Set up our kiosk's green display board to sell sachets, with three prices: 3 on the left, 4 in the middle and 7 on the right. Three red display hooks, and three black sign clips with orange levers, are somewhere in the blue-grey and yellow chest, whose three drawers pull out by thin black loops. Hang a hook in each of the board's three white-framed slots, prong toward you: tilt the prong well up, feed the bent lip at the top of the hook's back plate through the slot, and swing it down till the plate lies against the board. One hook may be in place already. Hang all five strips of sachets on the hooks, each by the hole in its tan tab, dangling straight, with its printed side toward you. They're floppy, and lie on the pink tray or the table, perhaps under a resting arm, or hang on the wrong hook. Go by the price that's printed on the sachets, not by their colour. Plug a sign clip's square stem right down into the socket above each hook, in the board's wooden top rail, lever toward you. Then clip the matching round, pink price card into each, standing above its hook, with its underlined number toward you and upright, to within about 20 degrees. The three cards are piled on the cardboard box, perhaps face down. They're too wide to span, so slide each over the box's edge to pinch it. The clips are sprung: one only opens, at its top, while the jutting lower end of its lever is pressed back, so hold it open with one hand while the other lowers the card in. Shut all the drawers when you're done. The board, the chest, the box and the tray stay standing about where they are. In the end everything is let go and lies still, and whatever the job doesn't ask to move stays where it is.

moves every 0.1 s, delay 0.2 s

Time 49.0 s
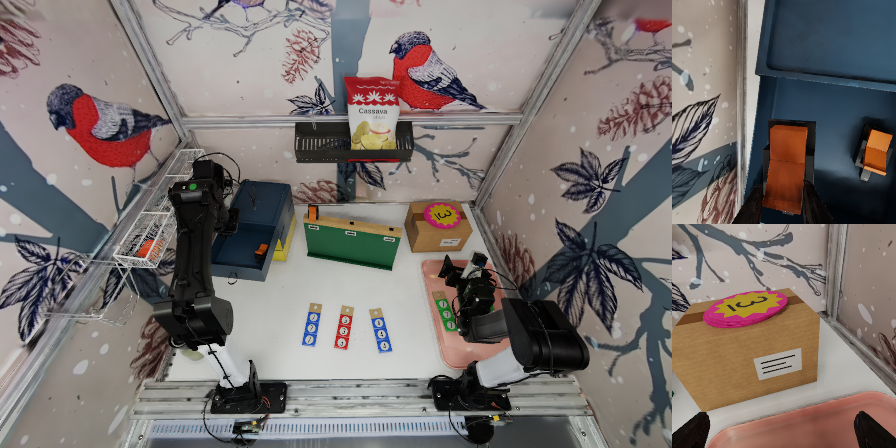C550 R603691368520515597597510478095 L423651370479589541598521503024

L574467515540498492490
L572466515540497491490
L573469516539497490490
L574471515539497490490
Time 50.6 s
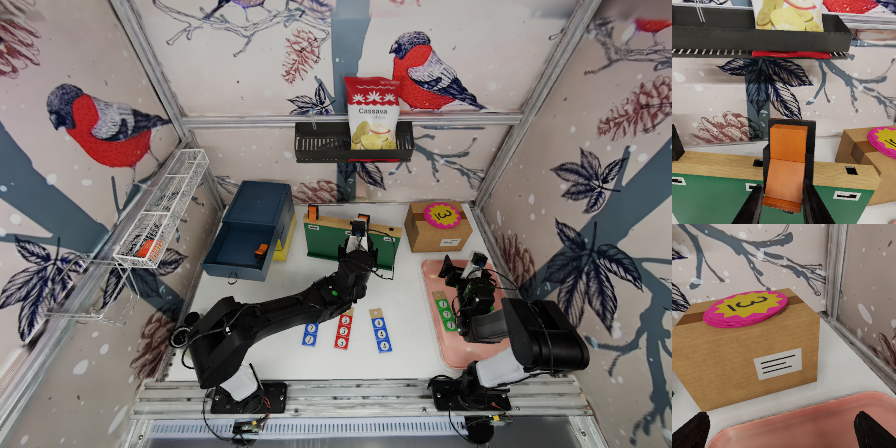C550 R603691368520515597597510478095 L519650365516505599599496485024

L546514499514502499490
L543519501509503502490
L528511502506501501490
L515504501504500500490
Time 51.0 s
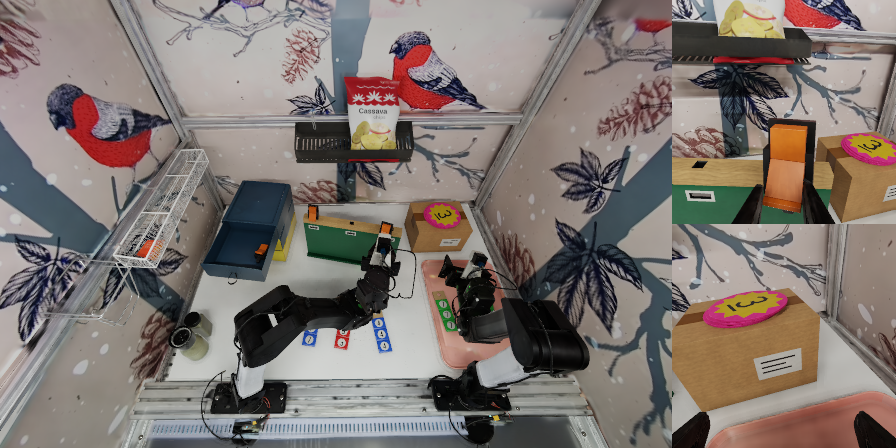C550 R603691368520515597597510478095 L535658364520491598598498480024

L506498501503500499490
L504496501
L505498501
L505499501
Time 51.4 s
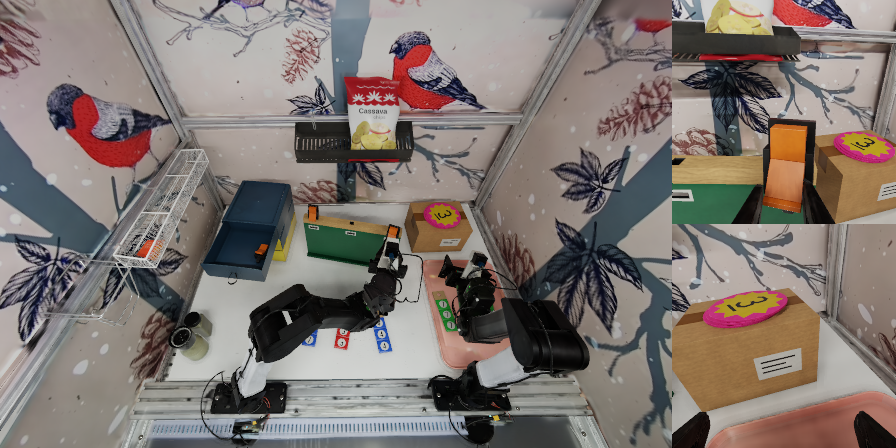C550 R603691368520515597597510478095 L539660364521489597598499479024

L504500501
L503504501
L503505500
L502503500
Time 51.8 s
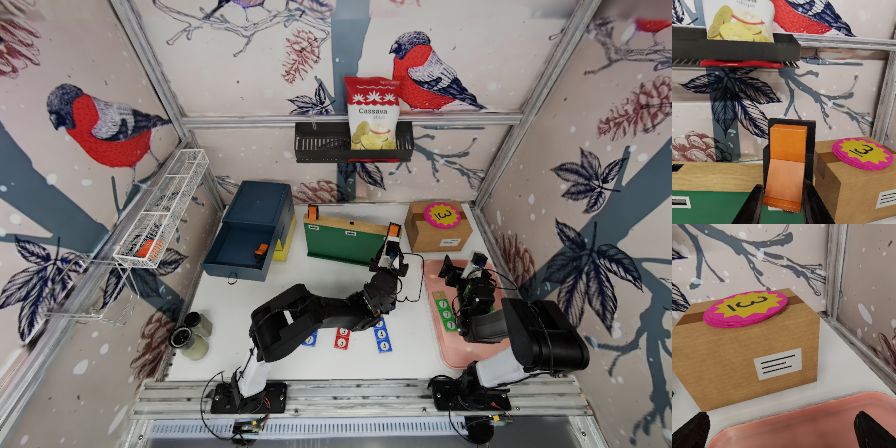C550 R603691368520515597597510478095 L539659364520487597598498479024

hold
hold
hold
L497494510504493500490
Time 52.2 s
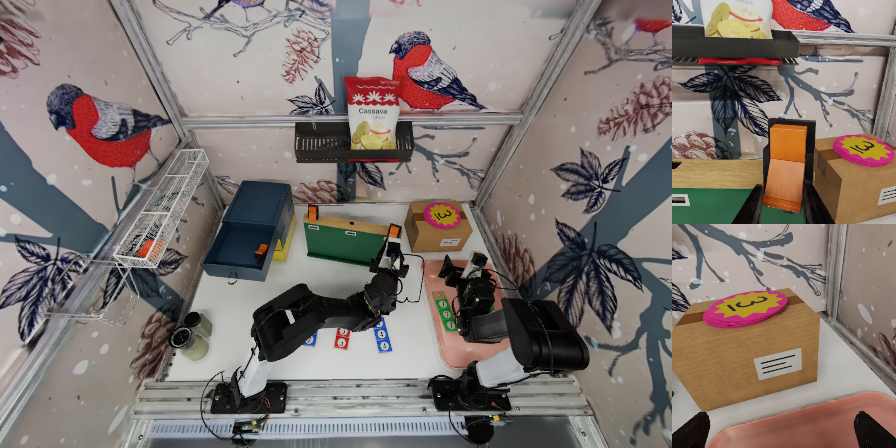C550 R603691368520515597597510478095 L540660364520487597598499479024

L492488519509486501490
L494489528511482501490
L494495530510481501490
L494498531508483500490
L494500527506486499490
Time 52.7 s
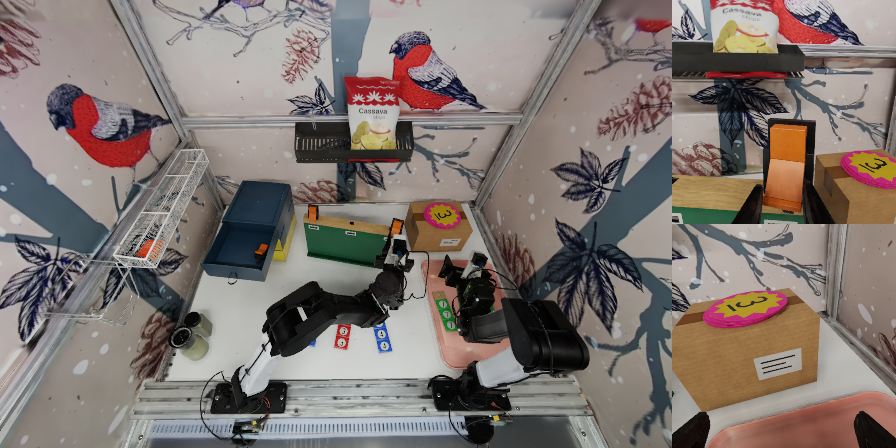C550 R603691368520515597597510478095 L542657369512479597599500488024

L494500518504490499490
L495505511502494499490
L496510508501497500490
L497513507
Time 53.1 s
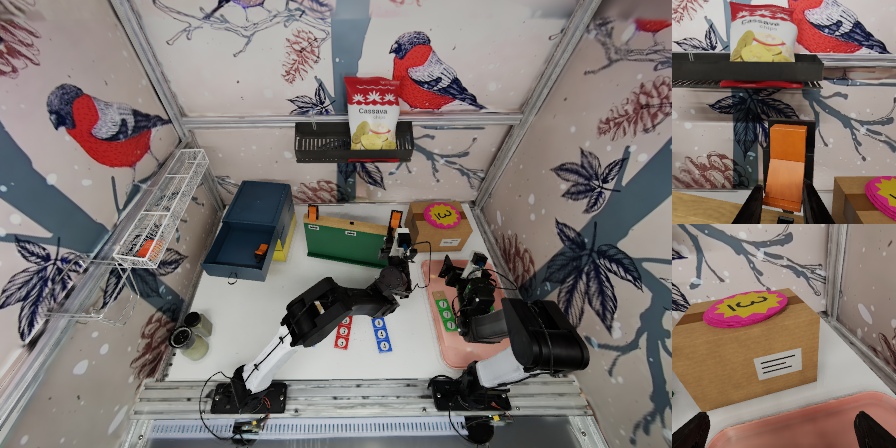C550 R603691368520515597597510478095 L543657376499472596600499500024

L497515507
L497514507
L497512507498499502490
L498512506
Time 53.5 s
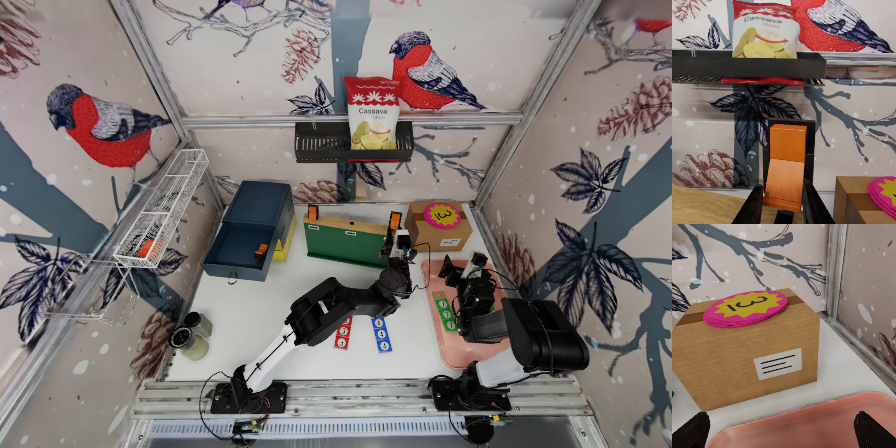C550 R603691368520515597597510478095 L543660377498472596600498501024

L498512506
L498511506
L498510506
L497507506
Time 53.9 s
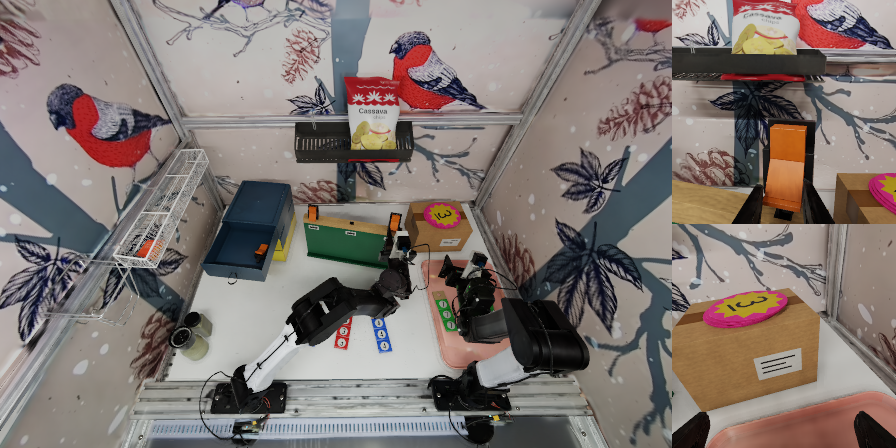C550 R603691368520515597597510478095 L543662377498472596600499501024

L497506506
L497506506
L497506505
L499505503
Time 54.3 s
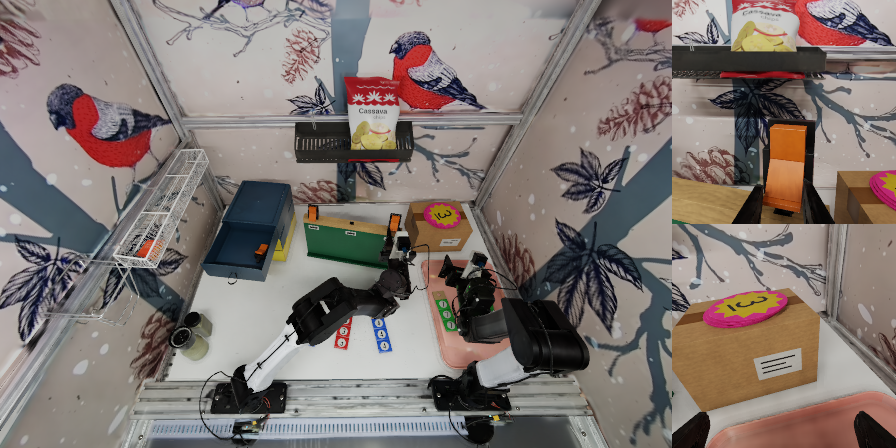C550 R603691368520515597597510478095 L543662378498472596600499502024

L501504501
L501503500
L501503500
L501502500
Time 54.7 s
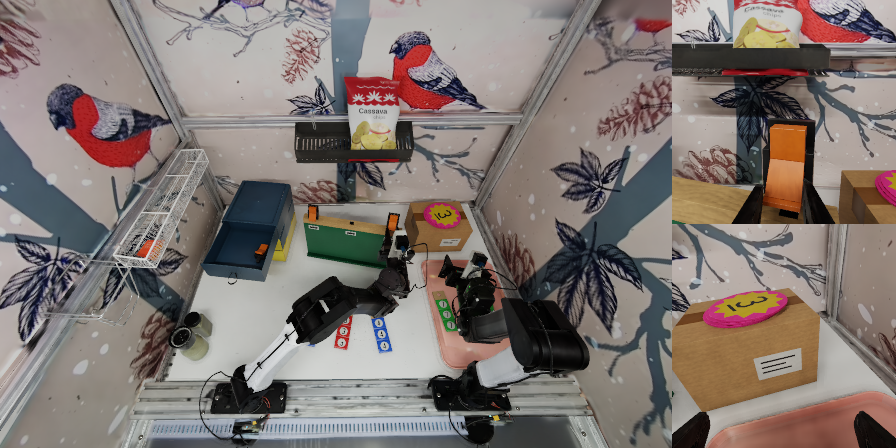C550 R603691368520515597597510478095 L542663379497473596600499502024

L501502500
L501502500
L501502500
L501502500
L501502500
L501502500
L501502500
L501502500
L501502500
L501502500
hold
L500503499
L499505499500500499490
L499509498
L499513498
L500515498
L500515498500500501490
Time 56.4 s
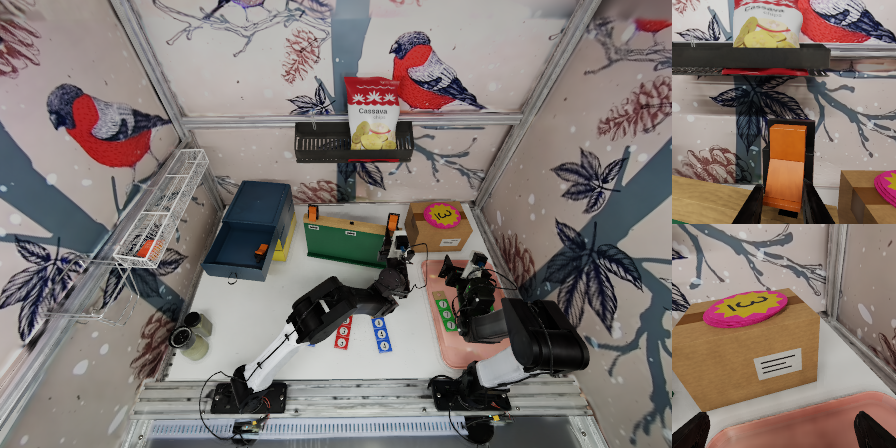C550 R603691368520515597597510478095 L542664379498473596600499502024

L501513497
L500509497
L500508498
L500508499
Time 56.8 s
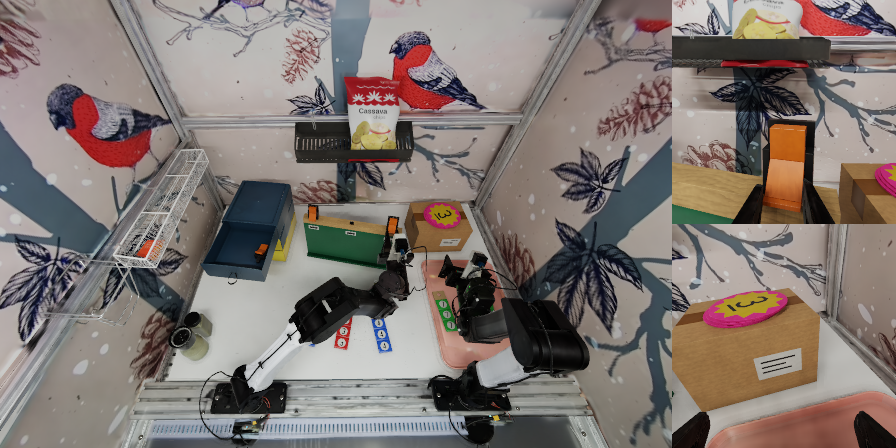C550 R603691368520515597597510478095 L542667379497473596600499502024

L500507499
L500508499
L499505501
L498503502
L499503502
L500503501
L500503501
L500503501
L500503501
L500503501
L500503501
L500503500
L500502500
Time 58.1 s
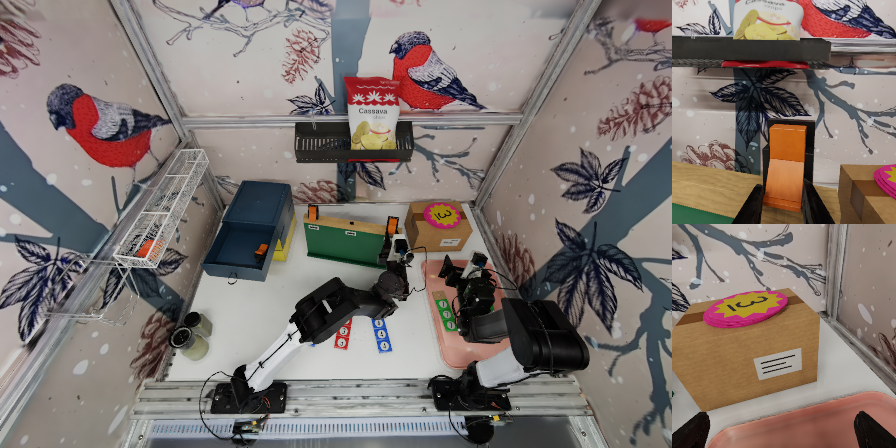C550 R603691368520515597597510478095 L542667378497472596600498502024

L500502500
L500502500
L500502500
L500502500
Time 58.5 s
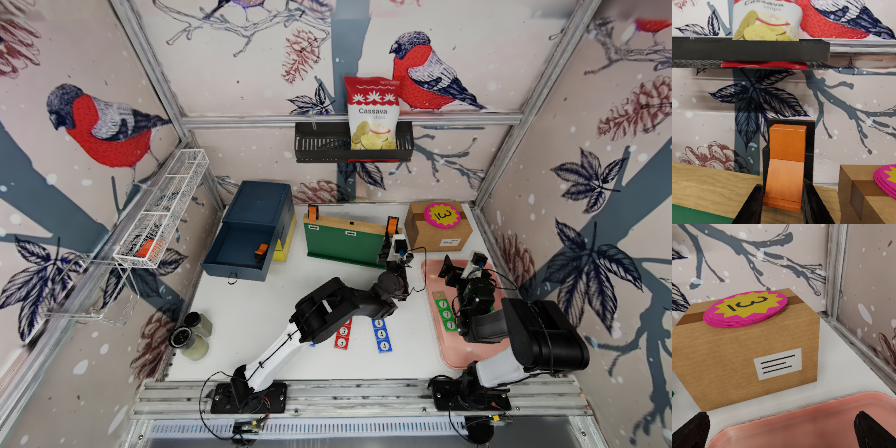C550 R603691368520515597597510478095 L542667378498472596600498502024

hold
L500502500
L499502500
hold
L500502500
hold
L500502500
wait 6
L500501500
L499500501499499501514
L499499501499499501513
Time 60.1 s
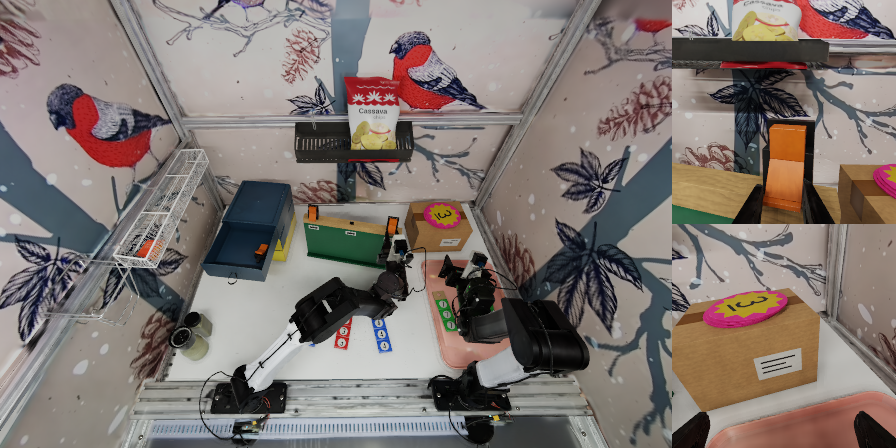C550 R603691368520515597597510478095 L542667378498472596600499501024

L500498500499500500510
L501497500
L502498485498500500500
L502499470497500499500
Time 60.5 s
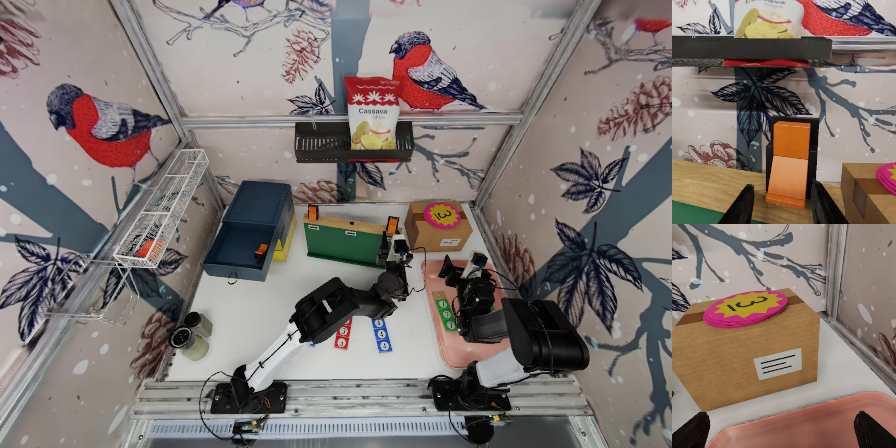C550 R603691368520515597597510478095 L542668379497473596600499503035

L493505467489503501500
L485498468485507498500
L466476480483506491500
L456457492484505484500
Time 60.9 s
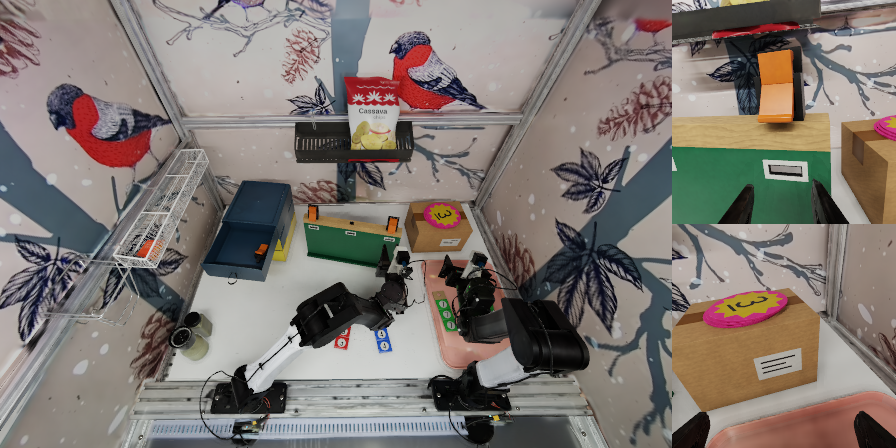C550 R603691368520515597597510478095 L542682371501486599599514500035

L452456497483504483500
L453469497482505486500
L456480493479507490500
L458485489477509491500
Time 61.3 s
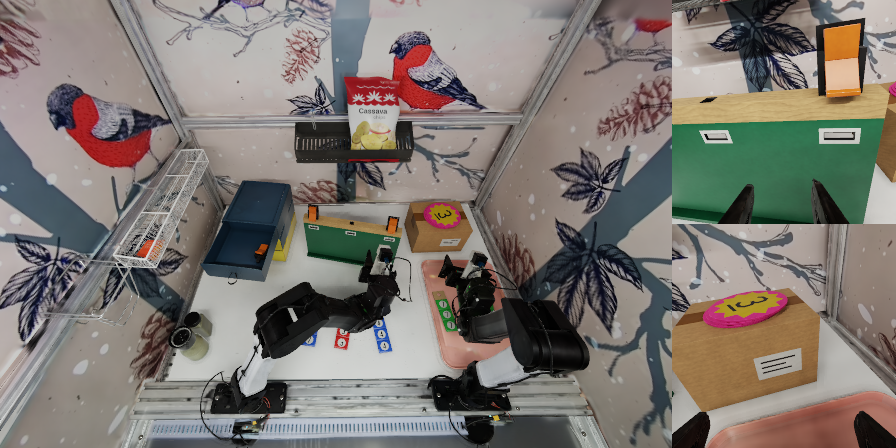C550 R603691368520515597597510478095 L527678367503508600599514496035

L457484487475510490500
L456482485474511489500
L454482481472512489500
L453483477469514489500
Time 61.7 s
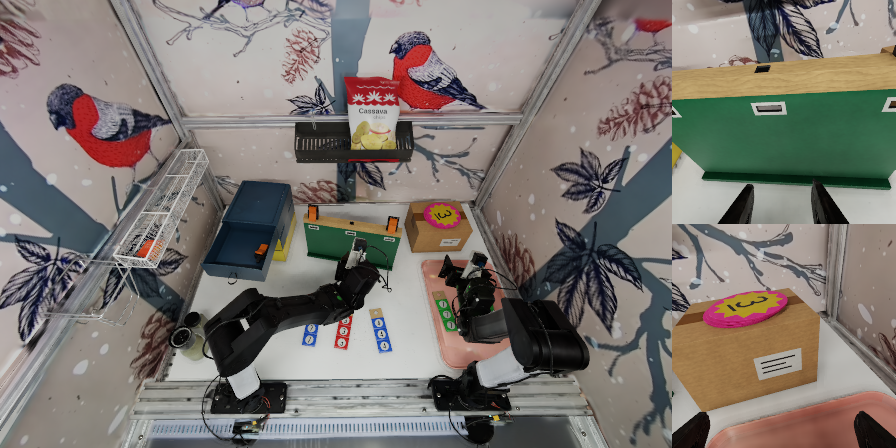C550 R603691368520515597597510478095 L510678365507534594598512488035

L451480473468516489500
L452475471467518487500
L453463473470518485500
L453455474473519484500
